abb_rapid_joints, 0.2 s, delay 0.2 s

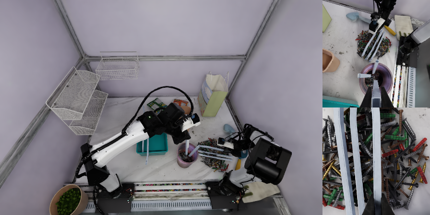R joints -36 85 46 -58 -23 -112, 201 -359 51, 13 40 -91, 96 -27 2, 9. L joints -58 91 99 -56 18 9, 176 -79 303, 6 -69 -72, -97 -21 12, 9. Camera -127 53 877, 65 -1 -76, -2 -100 0
T_ROB_R: MoveAbsJ [-36.1,85.4,45.8,-57.8,-22.9,-111.9], vmax, fine, tool0;
T_ROB_R: g_MoveTo 9.5;
T_ROB_L: MoveAbsJ [-58.3,91.3,99.0,-55.9,17.6,9.4], vmax, fine, tool0;
T_ROB_L: g_MoveTo 9.4;

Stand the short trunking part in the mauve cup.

T_ROB_R: MoveAbsJ [-36.2,85.0,44.2,-58.9,-23.4,-112.5], vmax, fine, tool0;
T_ROB_R: g_MoveTo 7.6;
T_ROB_L: g_MoveTo 7.7;
